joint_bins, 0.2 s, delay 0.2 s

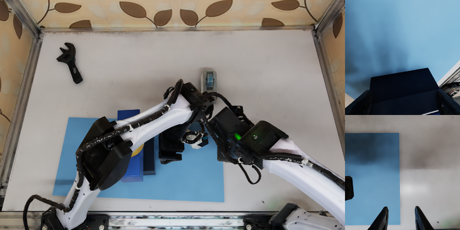R joints 41 77 57 -60 10 43, 205 -160 114, 24 -1 -97, -4 -100 0, 34. L joints -51 131 110 -91 -2 37, 228 38 64, -21 33 -92, -98 -7 20, 85. Camera -2 -1 857, 40 1 -92, 0 -100 -1

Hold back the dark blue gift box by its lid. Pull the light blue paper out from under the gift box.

129 136 118 137 120 130 93 128 129 120 134 125 128 229
